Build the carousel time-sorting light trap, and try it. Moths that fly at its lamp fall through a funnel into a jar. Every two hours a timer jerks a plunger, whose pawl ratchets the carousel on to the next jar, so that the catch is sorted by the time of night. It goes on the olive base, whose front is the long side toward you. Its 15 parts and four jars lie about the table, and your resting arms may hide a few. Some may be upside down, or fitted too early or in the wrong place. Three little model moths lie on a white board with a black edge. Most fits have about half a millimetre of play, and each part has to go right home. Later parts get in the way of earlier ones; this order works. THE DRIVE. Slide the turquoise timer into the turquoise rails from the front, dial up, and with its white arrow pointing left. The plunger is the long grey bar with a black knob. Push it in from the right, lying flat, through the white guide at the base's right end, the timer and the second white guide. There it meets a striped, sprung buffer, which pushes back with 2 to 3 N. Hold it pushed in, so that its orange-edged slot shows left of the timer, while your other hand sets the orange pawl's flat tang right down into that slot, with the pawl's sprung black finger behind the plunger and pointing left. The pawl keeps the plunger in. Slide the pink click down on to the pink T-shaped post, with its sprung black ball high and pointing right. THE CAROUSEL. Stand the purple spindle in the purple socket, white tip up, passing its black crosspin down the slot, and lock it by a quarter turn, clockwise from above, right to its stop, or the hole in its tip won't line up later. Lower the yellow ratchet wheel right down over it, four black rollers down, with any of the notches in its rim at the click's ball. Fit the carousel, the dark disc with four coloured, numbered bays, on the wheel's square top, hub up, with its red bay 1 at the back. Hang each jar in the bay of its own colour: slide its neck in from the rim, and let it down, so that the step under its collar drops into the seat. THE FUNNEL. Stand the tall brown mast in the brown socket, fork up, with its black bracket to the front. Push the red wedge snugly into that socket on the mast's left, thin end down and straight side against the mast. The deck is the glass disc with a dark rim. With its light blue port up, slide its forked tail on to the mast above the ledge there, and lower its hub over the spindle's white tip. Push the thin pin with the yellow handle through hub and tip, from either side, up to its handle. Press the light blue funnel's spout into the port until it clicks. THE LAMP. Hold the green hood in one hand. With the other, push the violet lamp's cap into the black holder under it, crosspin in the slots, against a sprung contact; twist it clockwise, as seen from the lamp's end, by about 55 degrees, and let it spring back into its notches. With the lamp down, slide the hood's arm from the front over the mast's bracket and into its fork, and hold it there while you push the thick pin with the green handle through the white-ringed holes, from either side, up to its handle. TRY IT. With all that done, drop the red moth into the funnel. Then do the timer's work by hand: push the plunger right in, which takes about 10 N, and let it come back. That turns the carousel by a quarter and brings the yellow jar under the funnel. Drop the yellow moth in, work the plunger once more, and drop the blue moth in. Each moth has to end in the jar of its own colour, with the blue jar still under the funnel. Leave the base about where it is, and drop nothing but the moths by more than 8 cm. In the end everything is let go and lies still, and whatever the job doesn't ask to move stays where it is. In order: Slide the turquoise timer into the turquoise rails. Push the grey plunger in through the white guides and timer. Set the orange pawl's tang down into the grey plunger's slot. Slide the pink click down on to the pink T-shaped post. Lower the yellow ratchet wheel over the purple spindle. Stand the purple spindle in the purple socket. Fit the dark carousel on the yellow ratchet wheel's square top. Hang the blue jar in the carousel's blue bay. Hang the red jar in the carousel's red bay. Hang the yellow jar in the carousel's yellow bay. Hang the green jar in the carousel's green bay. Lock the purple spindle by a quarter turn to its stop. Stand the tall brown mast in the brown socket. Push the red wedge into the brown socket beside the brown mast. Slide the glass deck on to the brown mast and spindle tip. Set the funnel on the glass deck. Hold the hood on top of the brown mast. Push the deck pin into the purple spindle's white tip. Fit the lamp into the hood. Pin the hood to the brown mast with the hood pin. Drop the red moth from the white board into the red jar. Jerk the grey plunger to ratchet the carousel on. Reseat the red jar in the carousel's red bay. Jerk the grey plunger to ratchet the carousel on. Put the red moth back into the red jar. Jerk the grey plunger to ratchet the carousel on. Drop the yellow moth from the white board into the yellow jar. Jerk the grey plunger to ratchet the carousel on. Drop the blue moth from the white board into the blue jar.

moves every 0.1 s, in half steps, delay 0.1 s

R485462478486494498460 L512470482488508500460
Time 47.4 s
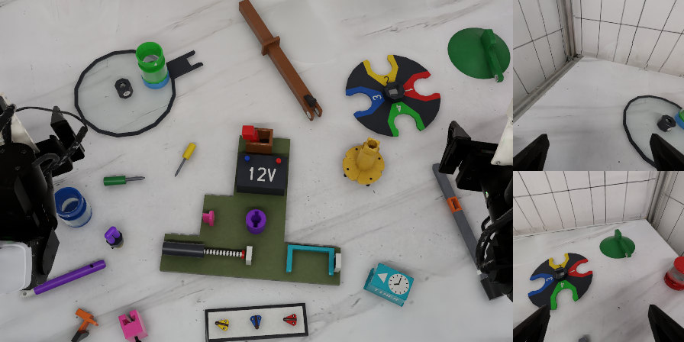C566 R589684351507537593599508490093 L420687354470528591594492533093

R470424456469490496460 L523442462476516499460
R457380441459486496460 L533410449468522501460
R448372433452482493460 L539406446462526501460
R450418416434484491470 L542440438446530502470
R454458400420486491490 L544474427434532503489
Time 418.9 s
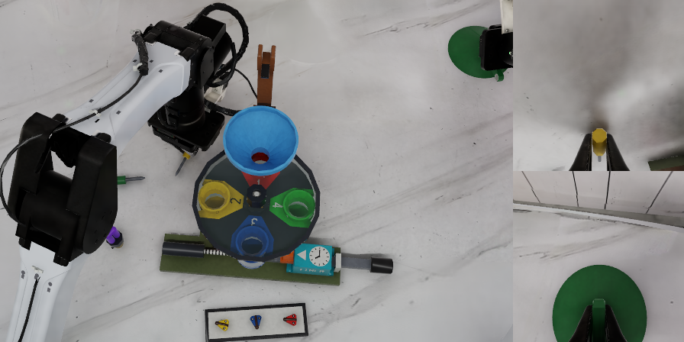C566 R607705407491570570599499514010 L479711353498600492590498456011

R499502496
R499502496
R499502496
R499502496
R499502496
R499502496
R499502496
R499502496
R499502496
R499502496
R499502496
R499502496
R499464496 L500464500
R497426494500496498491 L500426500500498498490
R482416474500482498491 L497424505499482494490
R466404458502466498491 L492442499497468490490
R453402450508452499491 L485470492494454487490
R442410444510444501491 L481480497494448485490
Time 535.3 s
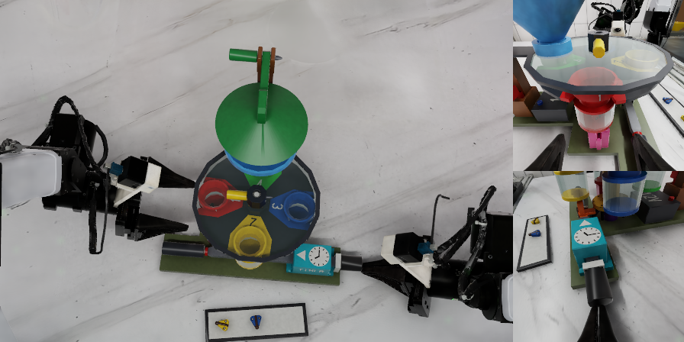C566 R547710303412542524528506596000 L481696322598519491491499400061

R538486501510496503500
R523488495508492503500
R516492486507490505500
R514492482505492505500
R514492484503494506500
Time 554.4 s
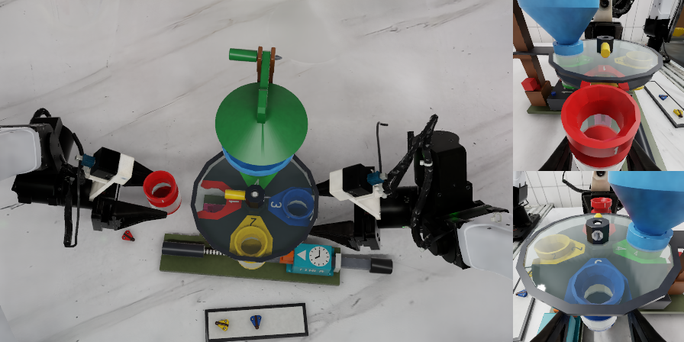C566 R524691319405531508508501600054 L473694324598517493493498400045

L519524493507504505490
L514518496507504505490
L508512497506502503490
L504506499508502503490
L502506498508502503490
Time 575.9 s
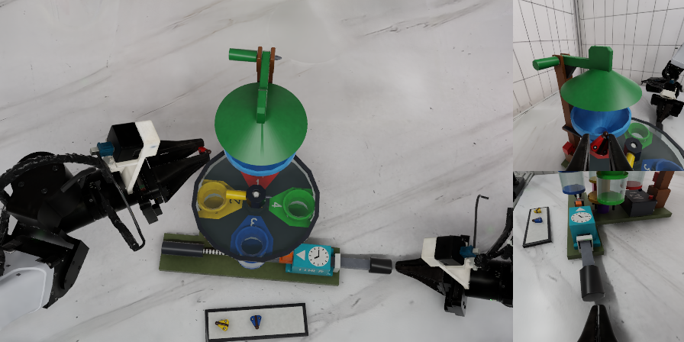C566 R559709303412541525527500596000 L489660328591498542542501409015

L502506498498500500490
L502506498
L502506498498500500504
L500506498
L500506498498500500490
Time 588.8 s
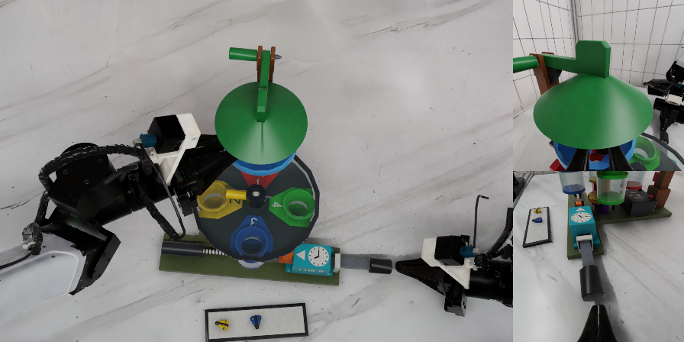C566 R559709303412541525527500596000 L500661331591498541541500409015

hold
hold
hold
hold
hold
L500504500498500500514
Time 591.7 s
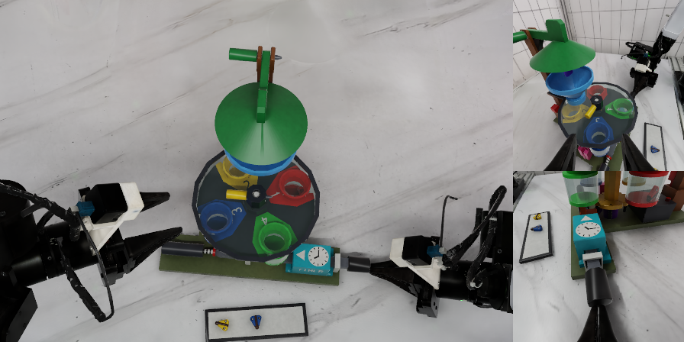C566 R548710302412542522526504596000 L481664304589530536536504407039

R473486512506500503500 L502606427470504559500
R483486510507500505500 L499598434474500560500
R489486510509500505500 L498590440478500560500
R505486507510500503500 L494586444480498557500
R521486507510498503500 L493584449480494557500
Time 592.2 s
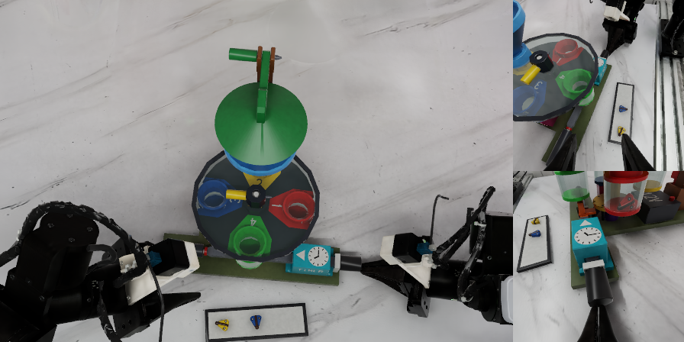C566 R546710303412542523528506596000 L486680289576561521526501403039

R535488505510498503500 L492582455480492555500
R536486501510496503500 L490570461483490551500
R525488492509492505500 L488552475489490540500
R518490485505492505500 L492542489494490527500
R516490484503492508500 L496536499496490517500
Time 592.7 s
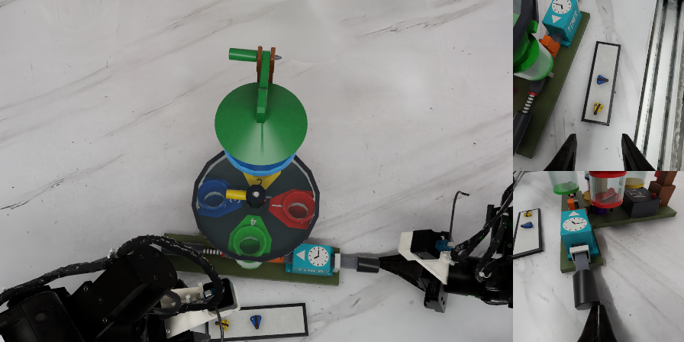C566 R553710305414543526530502595000 L488693280554583512525498403039

R514490484503494508500 L500530502497492510500
R510488486503494508500 L504526501499494506500
R506488487503494508500 L506524499
R505488489503496508500 L500520498
R507490491503496506500 L495518497
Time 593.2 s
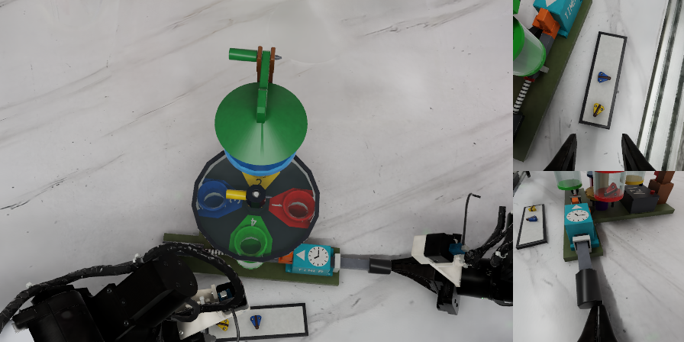C566 R557710304413543525528501596000 L490697281551585514528498404039

R511492494 L492516497
R514494500 L491514495
R508494499 L489516493499500506500
R501494496 L489516493497500506500
R499494494 L489514493497500506500
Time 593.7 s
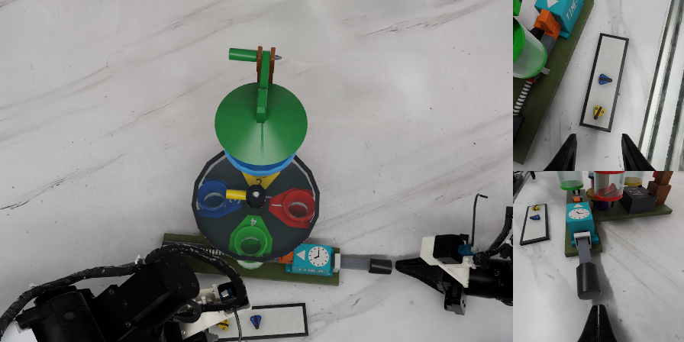C566 R559709303412542524527500596000 L490697281551585514529499404039

R499494496 L491510495
R500494498 L494506497
R500496500 L495504497
R500496502 L495504497
R500496502 L495502497
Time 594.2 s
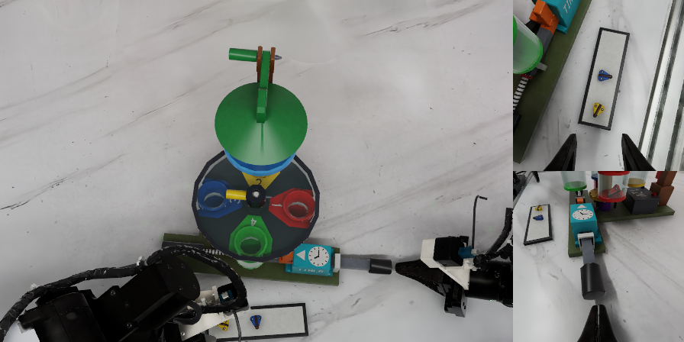C566 R559709303412542524526500596000 L489698280550586514529499404039

L498502498
hold
hold
hold
hold
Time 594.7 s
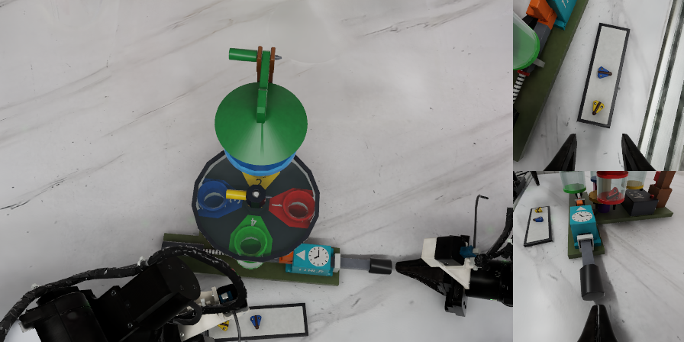C566 R559709303412541524527500596000 L488699280549586513529498404039

hold
L515518504502492498500
L525532509502486498500
L528534510502484498500
L531528520503486494500
L534516524507488489500
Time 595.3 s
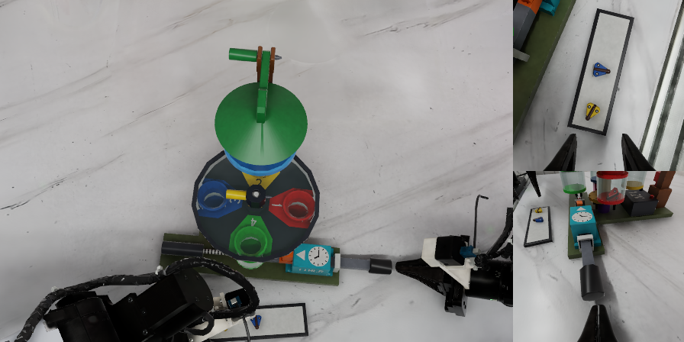C566 R559709303412541524527500596000 L490705279545588513533497406039

L531512522507492489500
L527510516507496491500
L525508517507496491500
L522508513505498493500
L518508512503498494500
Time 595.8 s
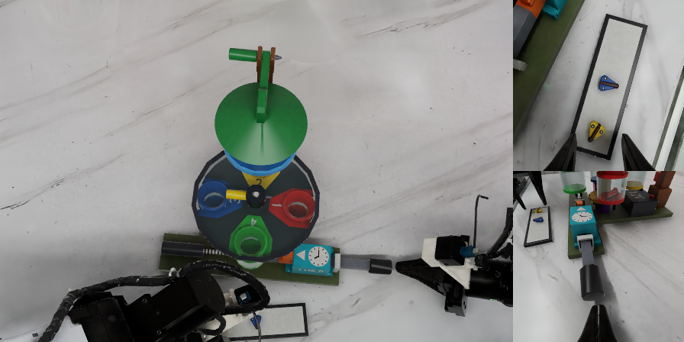C566 R559709303412541524527500596000 L493709281546587516536498407039

L516508510503498494491
L513510508503498494491
L509510507503500494494
L507508507503500495500
L503508504
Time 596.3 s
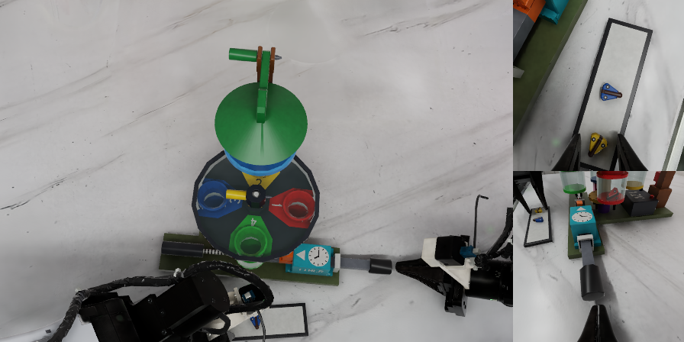C566 R559709303412541524527500596000 L495711282548586517536498407031

L500508502
L498508500
L496508501
L496508501
L496508499
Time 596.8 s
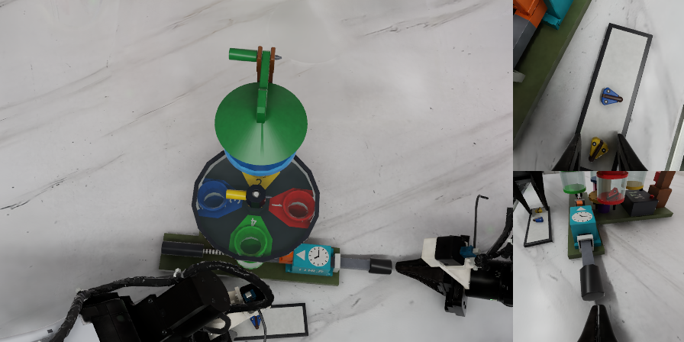C566 R559709303412541524527500596000 L496711283549585518536498407031

L496508499
L494508497
L494508497498500502478
L491508495499500504478
L491508495499500504489
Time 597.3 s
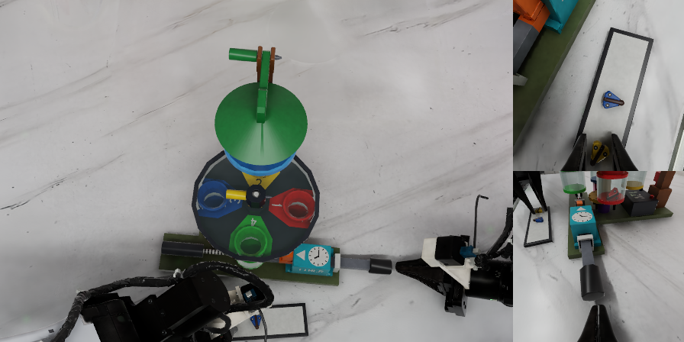C566 R559709303412541524527500596000 L497711283550585519536499407014

L491508495497500505495
L491506495497500505495
L491506495497500505495
L491506493499500504504
L491506495
L491506495
L494504497
L494504497
L494504497
L494504497
L494504497
L496466499
L498428500500500500500
L488388514506500487500
L491352538516498468500
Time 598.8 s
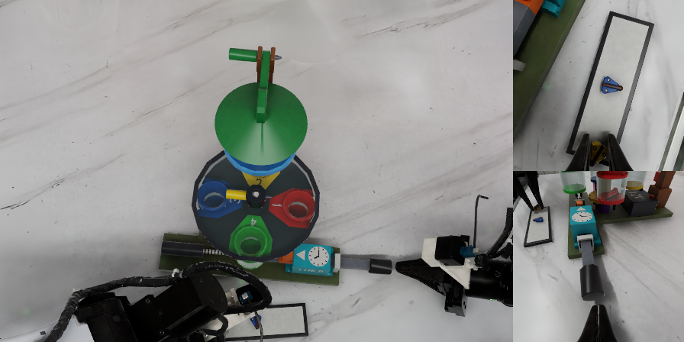C566 R559709303412541524527500596000 L492707281545588516536498407015

L488334556524498452500
L483332563527502446500
L480332561528506443500
L482330559532510443500
L495336561536514440500
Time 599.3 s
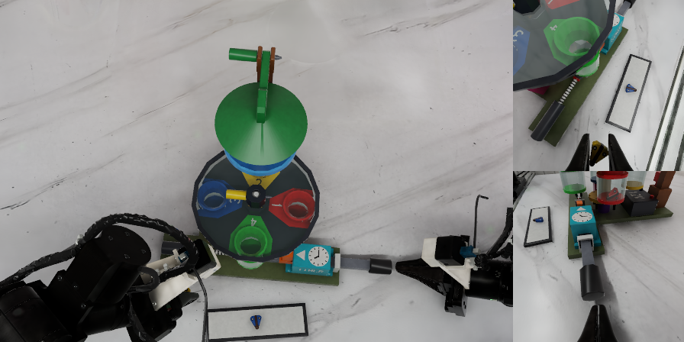C566 R559709303412541524527500596000 L482684292562573529545496411015

L507344564540516438500
L522362572544518437500
L535368580550516436500
L547382590554514438500
L550396594554512438500
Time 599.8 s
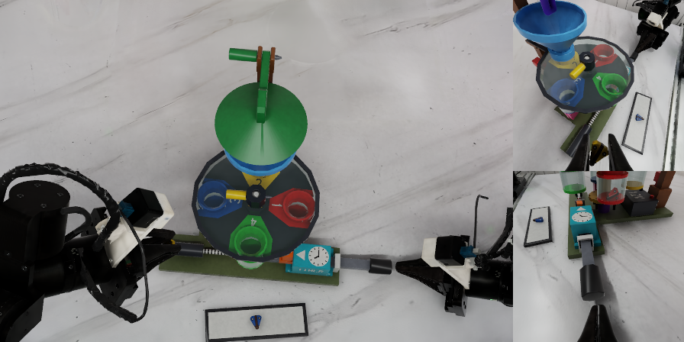C566 R559709303412541524527500596000 L481672305580548535544491411015

L548398594554508440500
L541392589557504444500
L533386578558502449500
L524378557557502460500
L519384550552502464500
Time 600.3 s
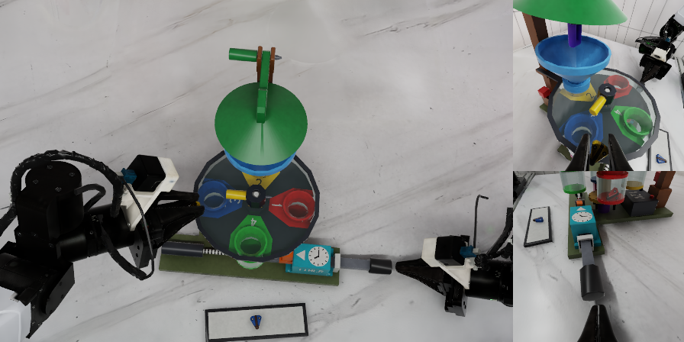C566 R559709303412541524527500596000 L488673318588527538542488410015

L514394542548502469500
L512410539542500472500
L509418533539500474500
L508416529539500474500
L508418529537500477500
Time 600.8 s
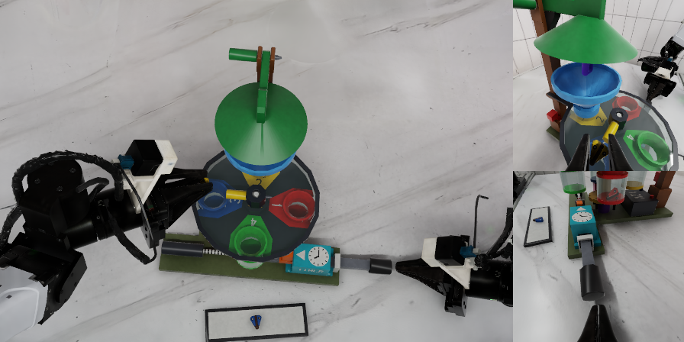C566 R559709303412541524527500596000 L490670323590515541542490410015

L508420527537500477500
L508420525535500479500
L505420520534502481500
L504422512534502483500
L501422510532502485500
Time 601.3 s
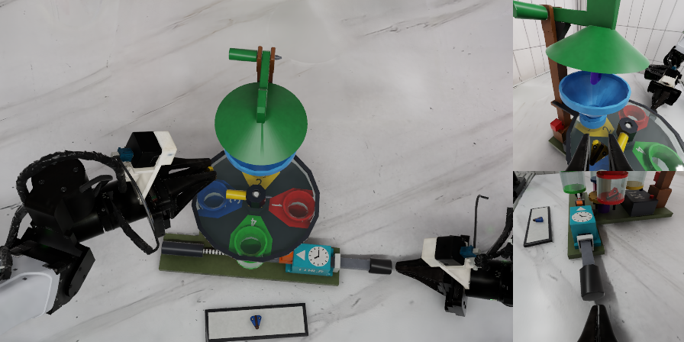C566 R559709303412541524527500596000 L491669326590509542542490410015

L501426508531502488500
L501430508529502490500
L501432508529500490500
L501434508527500490500
L499440508525500490500
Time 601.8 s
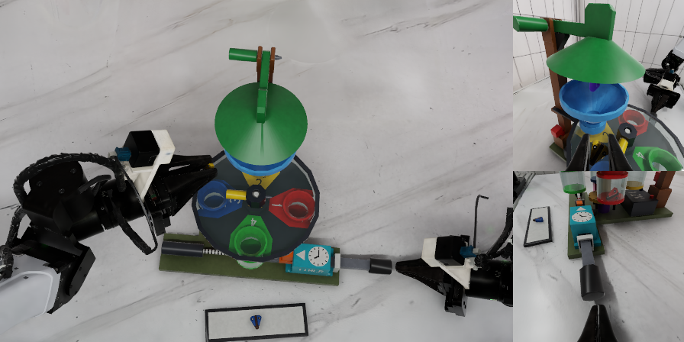C566 R559709303412541524527500596000 L491667327591505542542493409015

L499450506521500493500
L498466502515500494500
L498482500508500497500
L500494500
hold
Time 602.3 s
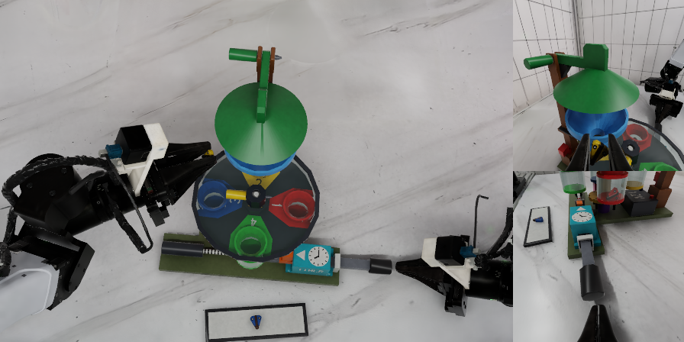C566 R559709303412541524527500596000 L491660327591498541541501409015

hold
L500504500
L500504500
L500504500
L500504500
L500504502
L500504502
L500504502
L500504500
L500504500
hold
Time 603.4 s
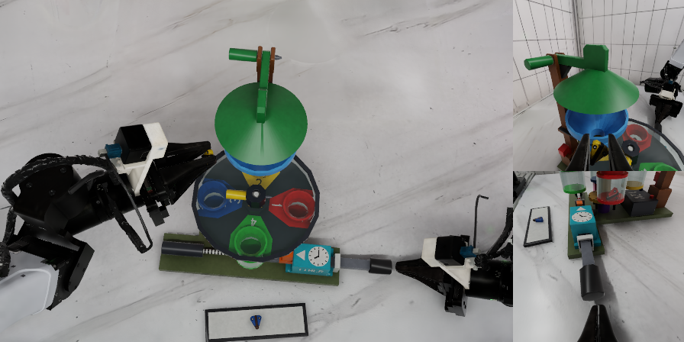C566 R559709303412541524527500596000 L491660327591498541541500409015

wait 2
L505502503
L511502505
L513502506
L515504508
L519508509
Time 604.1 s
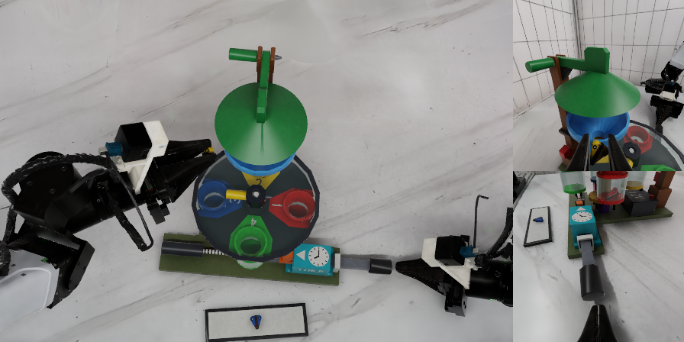C566 R559709303412541524527500596000 L492659328591498541541501409015

L518510510
L519508509
L520508511
L518508510
L518508510
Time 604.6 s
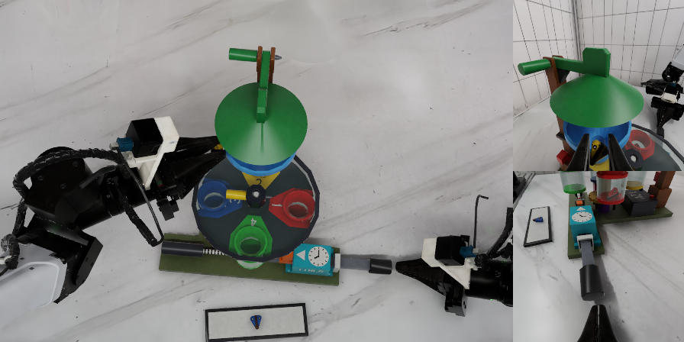C566 R559709303412541524527500596000 L495660329591498541541500409015

L518508510
L519508509
L519508509500498500500
L519508509
L518504510
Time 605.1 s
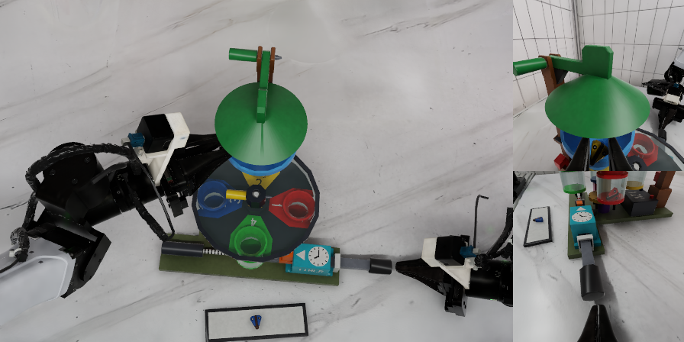C566 R559709303412541524527500596000 L498660330591499541541499409015

L518504512
L518502512
L518504510
L513504506
L510504503
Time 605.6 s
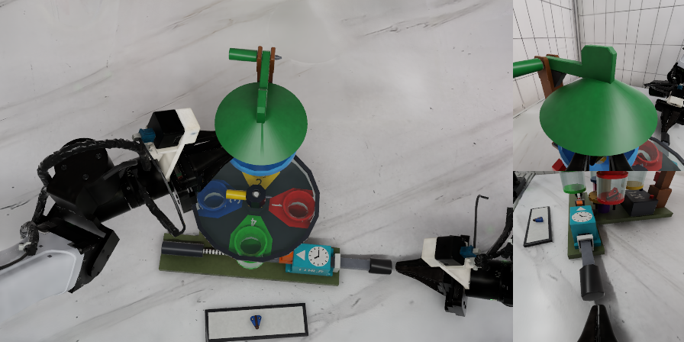C566 R559709303412541524527500596000 L500660332591499542542499409014

L508504501
L508502501
L506502501
L506502501
L506502501
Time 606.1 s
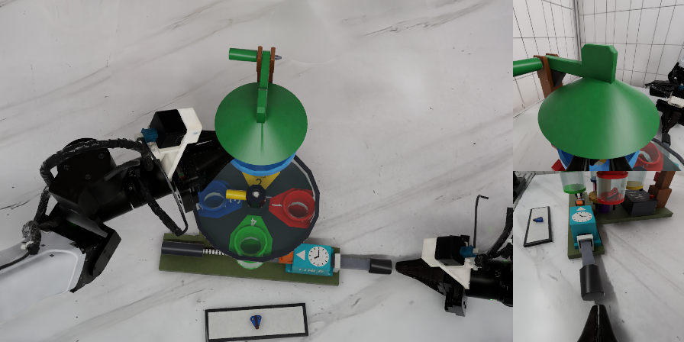C566 R559709303412541524527500596000 L500661332591499542542499409015

hold
hold
hold
hold
hold
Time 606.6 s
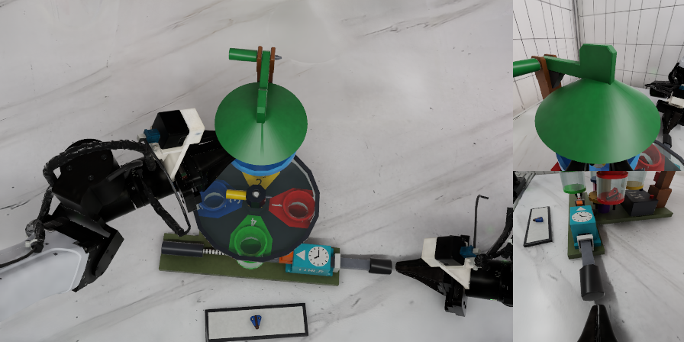C566 R559709303412541524527500596000 L501661332591498542542500409014

hold
hold
L500502500500500500514
L500502500500500500510
L500502500500500500506
hold
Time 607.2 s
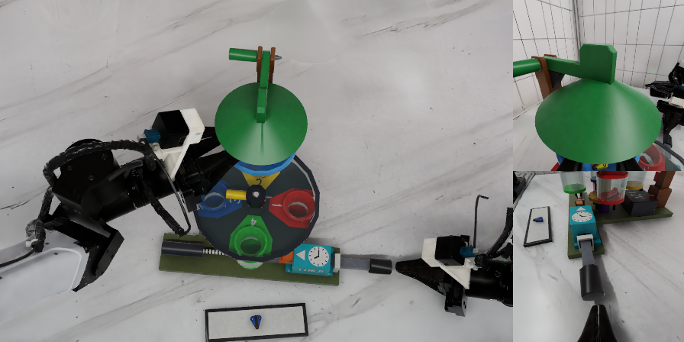C566 R559709303412541524527500596000 L501661332591498542542500409025

hold
hold
hold
hold
hold
